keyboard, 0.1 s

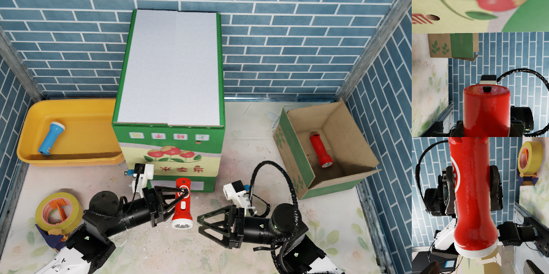R 23 709 198, -99 6 10, 6 100 -3, 72. L -27 708 268, 91 8 40, 8 -100 2, 34. Camera 963, 3 85 52, 100 -4 0

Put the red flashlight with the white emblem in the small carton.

L> x20
